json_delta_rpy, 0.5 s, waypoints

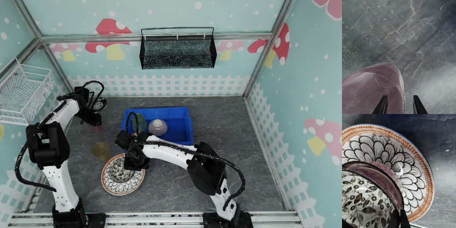R 202 93 98, 0 27 -96, 1 -96 -27, 3. L 467 329 95, 28 -7 -96, -50 -86 -8, 28. Camera -127 -69 884, 64 0 -77, -1 -100 0

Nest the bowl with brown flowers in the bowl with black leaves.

{"right": {"position": {"x": 0.7, "y": 0.3, "z": -2.9}, "rotation": {"roll": 1.3, "pitch": -0.3, "yaw": 0.0}, "grip": 0.00}, "left": {"position": {"x": 1.7, "y": -2.1, "z": -11.3}, "rotation": {"roll": 0.5, "pitch": 0.7, "yaw": 0.5}}}
